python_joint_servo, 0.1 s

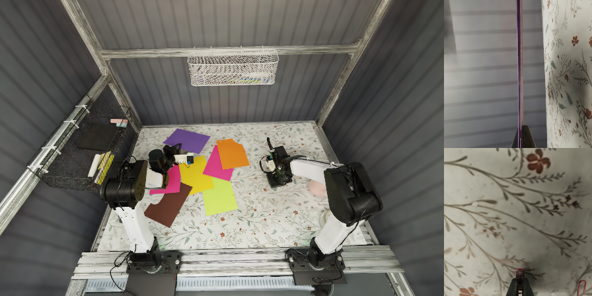R joints 14 102 56 -33 0 1, 323 -214 14, 18 5 -98, 25 -97 -1, 5. L joints 1 116 45 62 19 93, 503 259 111, 94 -31 -16, -16 5 -99, 0. Camera -79 23 821, 62 2 -79, -1 -100 -3
right.servo_j([0.252, 1.785, 0.978, -0.574, 0.006, 0.021])
right.gripper.move(0.005)
left.servo_j([0.024, 2.029, 0.777, 1.083, 0.334, 1.621])
left.gripper.move(0.000)

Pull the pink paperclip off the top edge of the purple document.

right.servo_j([0.251, 1.784, 0.985, -0.577, 0.009, 0.021])
right.gripper.move(0.000)
left.servo_j([0.017, 2.071, 0.880, 0.920, 0.191, 1.604])
